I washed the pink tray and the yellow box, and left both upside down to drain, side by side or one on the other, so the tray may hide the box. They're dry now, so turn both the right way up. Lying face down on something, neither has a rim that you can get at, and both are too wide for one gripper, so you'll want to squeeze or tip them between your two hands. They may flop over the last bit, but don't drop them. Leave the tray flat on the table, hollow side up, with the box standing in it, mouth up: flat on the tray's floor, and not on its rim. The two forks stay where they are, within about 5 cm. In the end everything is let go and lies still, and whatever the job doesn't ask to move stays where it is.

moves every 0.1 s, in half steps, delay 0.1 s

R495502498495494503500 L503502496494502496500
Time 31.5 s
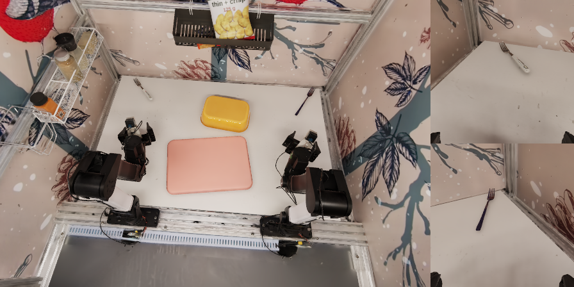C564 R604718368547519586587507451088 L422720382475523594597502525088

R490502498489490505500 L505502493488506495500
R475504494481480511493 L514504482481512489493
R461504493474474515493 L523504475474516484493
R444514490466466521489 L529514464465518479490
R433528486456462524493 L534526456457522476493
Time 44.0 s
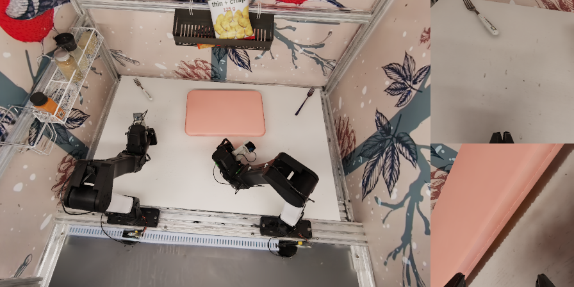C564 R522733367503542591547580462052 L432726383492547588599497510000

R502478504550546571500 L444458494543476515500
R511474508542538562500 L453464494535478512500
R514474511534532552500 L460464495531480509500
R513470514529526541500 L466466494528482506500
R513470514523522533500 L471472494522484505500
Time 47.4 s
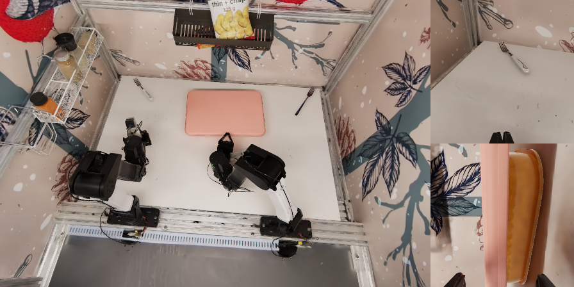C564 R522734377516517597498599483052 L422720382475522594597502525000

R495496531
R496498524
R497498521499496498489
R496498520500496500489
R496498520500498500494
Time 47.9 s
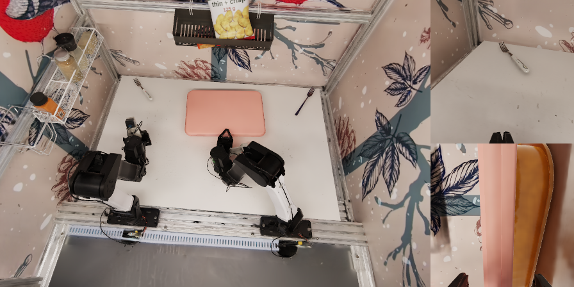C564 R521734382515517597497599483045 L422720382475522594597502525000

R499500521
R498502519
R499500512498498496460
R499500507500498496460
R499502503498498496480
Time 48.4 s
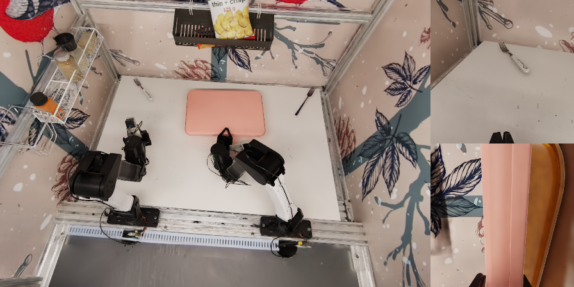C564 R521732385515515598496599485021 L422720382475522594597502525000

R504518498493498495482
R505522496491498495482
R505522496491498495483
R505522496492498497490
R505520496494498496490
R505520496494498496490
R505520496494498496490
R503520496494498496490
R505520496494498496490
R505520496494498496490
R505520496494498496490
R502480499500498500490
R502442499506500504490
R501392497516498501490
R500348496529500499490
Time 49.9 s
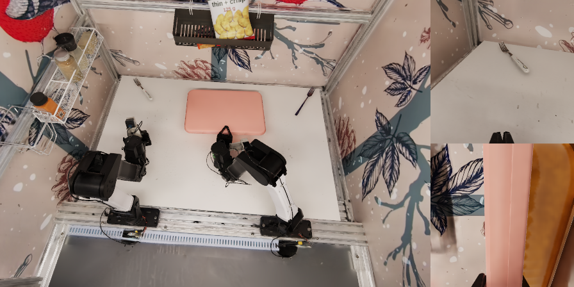C564 R521728386514514598497599487018 L422720382475522594597502525000

R493344468526498498485
R483336448524498504486
R480320436521496501486
R477312435518498496490
R486318435511498477490
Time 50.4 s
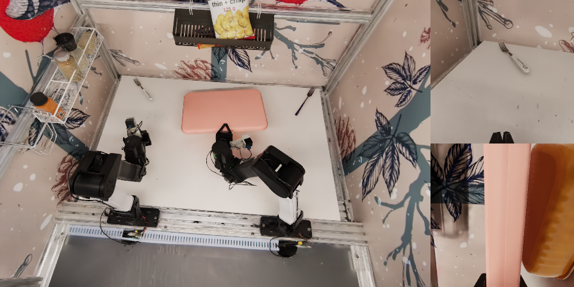C564 R518712379508513599506599487016 L423720382475522594597502525000

R497334435505500460490
R494346429501498444490
R490346425501496439490
R489356414502494432490
R491366409503492425490
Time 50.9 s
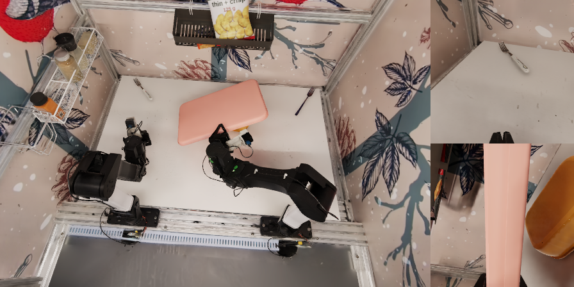C564 R513693364502518598540590482016 L423720382475522594597502525000

R495380404508492420490
R499390402511492419490
R503396405516492419490
R504394409519492421490
R509396418522494422490
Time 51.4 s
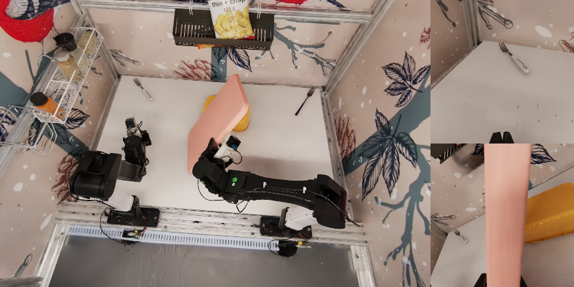C564 R506685344495524597586551492016 L423720382475522594597502525000

R511398423523494424490
R514406433526496425490
R513416440527496424490
R514432455530496421490
R512444465528494417490
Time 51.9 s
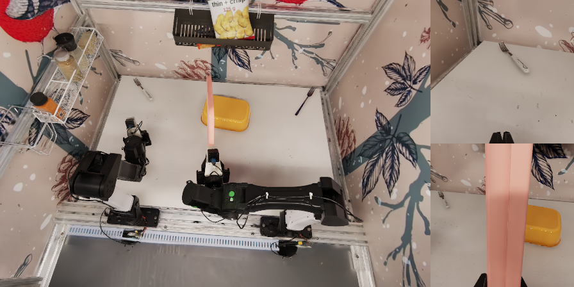C564 R503680329491525597599497510016 L423720382475522594597502525000

R513452480530494416490
R509454491530494421490
R507468496531492422490
R504482500530490421490
R502508499529488419490
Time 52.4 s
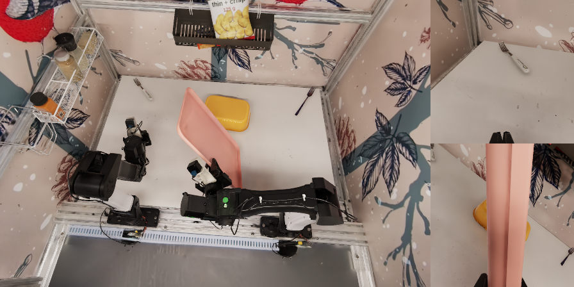C564 R504685325494526596578442521016 L423720382475522594597502525000

R494522501527488420490
R489536501525486423490
R485546501521484425490
R483570502518484433490
R477592503517484440490
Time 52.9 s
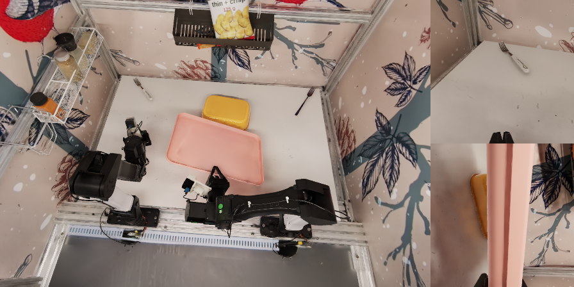C564 R507703325497527596525407527016 L423720382475522594597502525000

R474594502515486462490
R470584502514490482490
R463544502512494505490
R462518503513498518490
R464490504513498522490
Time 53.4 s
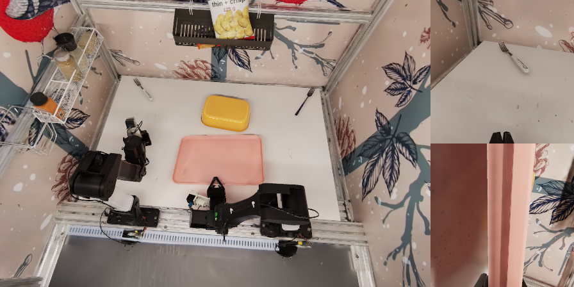C564 R508729324497529596490405529016 L423720382475522594597502525000

R472482502512500516490
R477474503511500513490
R479472502512500510490
R479470502512500510490
R479472502512500510490
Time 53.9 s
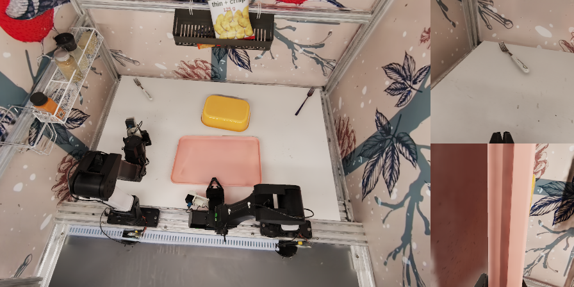C564 R506731324496529596494404528016 L423720382475522594597502525000

R479472502510500511490
R481472503510500511490
R487474504510502511490
R491476504510502511490
R497478504509504509490
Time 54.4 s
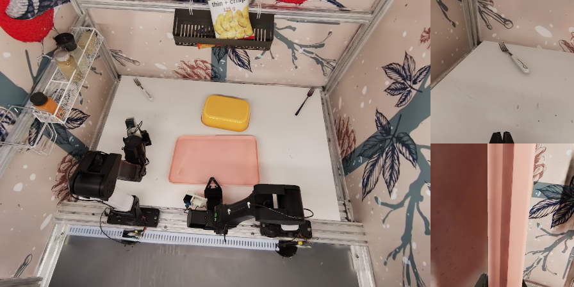C564 R504730324494528596495404527016 L423720382475522594597502525000

R499482503507504505490
R503488501504502503490
R503494501
R504498500
R504500500
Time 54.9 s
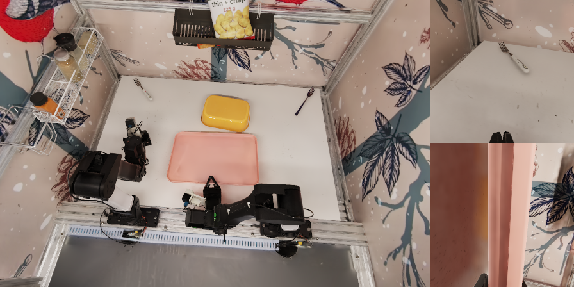C564 R503728325495524597497403524016 L423720382475522594597502525000

R504500500
R504500500
R504500500
R504500500
R504502500
R504504498
hold
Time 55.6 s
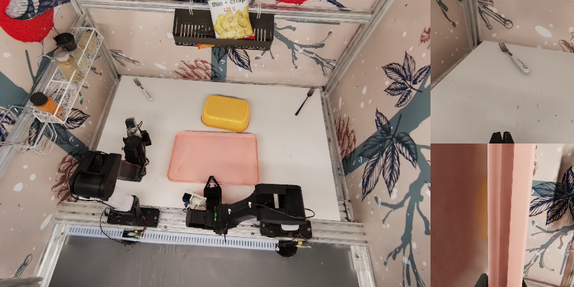C564 R504727325495524597498403524016 L423720382475522594597502525000

hold
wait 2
R500518500
R500536500495500498490
R497546499490500498490
R496556497487500497490
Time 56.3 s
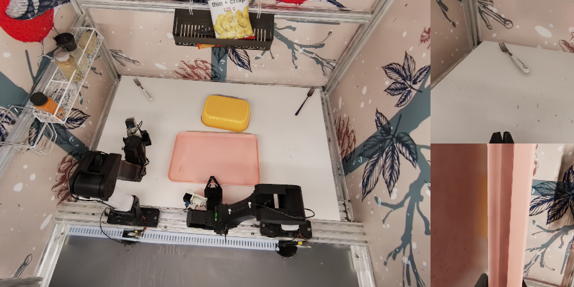C564 R505728325495524597498403524016 L423720382475522594597502525000

R496550495477498498514
R494540496470498497512
R493538499461498497520
R488540499453498499510
R487542497446496500516
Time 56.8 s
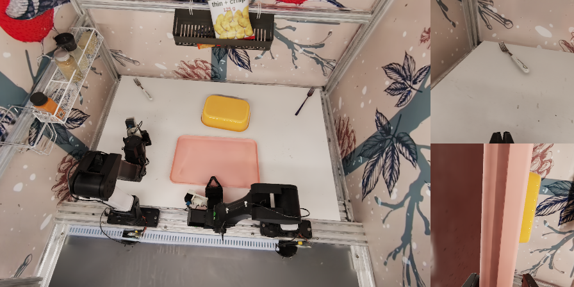C564 R506733326497533594496406533033 L423720382475522594597502525000

R487544495445496498511
R487544491445494498514
R485542487447492497509
R483536475452492497511
R482530464456492497506
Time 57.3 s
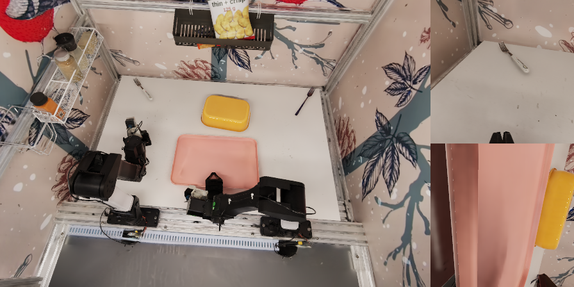C564 R506737327499554584498416554055 L423720382475522594597502525000

R481524452462492499508
R484520445466494499505
R485512438470494502500
R484506435471494501500
R487506451477496503500
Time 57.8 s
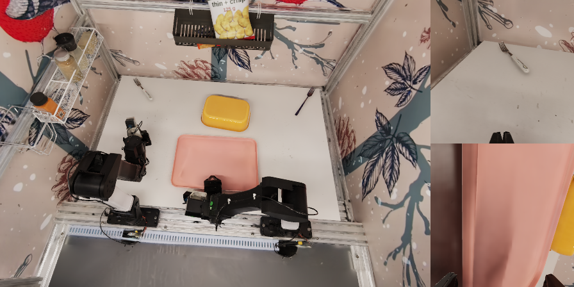C564 R505738322499564577495423564064 L423720382475522594597502525000

R490508465480498501500
R494516474482500500500
R493518477482498500500
R490518476482496500500
R489518477482496500500
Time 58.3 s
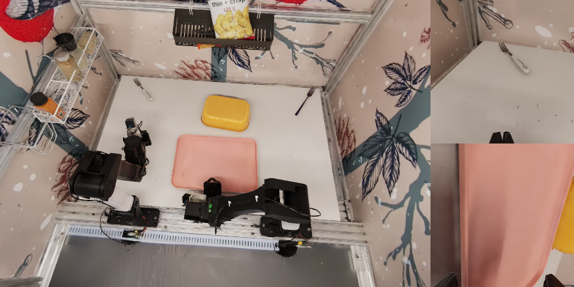C564 R504737320498565576496424565064 L423720382475522594597502525000

R489518478484496499500
R492516484487498500500
R499516489490498498500
R502512495495498498500
R501508497
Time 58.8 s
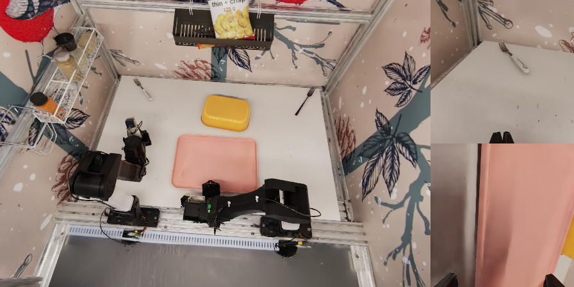C564 R503738317496570571496429570064 L423720382475522594597502525000

R503506501
R504506500
R505504502
R505504502
R505504502
R505504502
R503504501
hold
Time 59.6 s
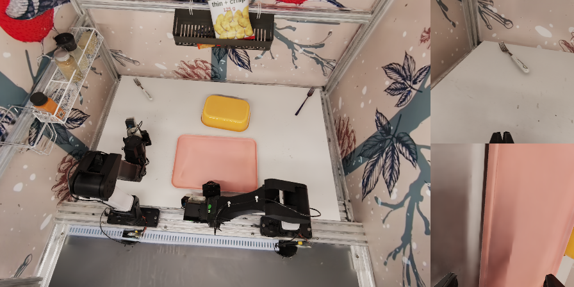C564 R503739317497571570495430571064 L423720382475522594597502525000

hold
hold
hold
R505480506501500502500 L504500503500506504500
R510460511500498504500 L507500505500514509500
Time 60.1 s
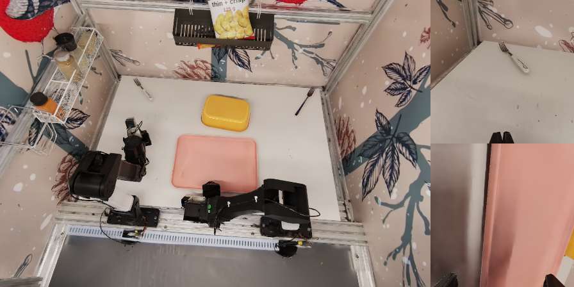C564 R503739317497571570495430571064 L423720382476522594597502525000

R529442528500496509494 L520502513501524515500
R543426543501494515494 L532506520503534521500
R558430563500494518488 L547506528503542525500
R556442568498490519491 L554500534507546528500
R554456574498486519486 L564488540511550528500
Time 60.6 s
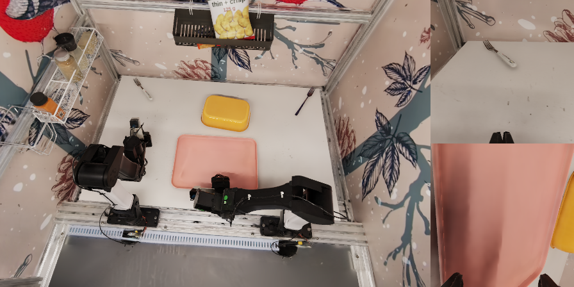C564 R512730324493570571498429570053 L426724384488524596599511509000

R551462577499482521491 L568482549515552531500
R543466579500478522488 L571482550517554530500
R533466577501476524493 L569486546515552531500
R524470575501472524490 L568490543512550530500
R518470573503472525493 L568492538511550528500
